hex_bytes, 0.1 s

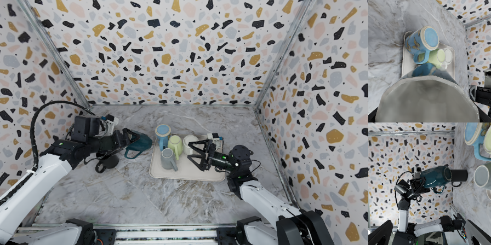R 37 563 323, -94 0 33, 0 100 -1, 94. L -209 569 372, 59 62 52, 72 -69 1, 84. Camera 792, 1 77 64, 100 -2 0

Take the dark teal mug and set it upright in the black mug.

8008008008008008000008347657A68CD7EE8488D1
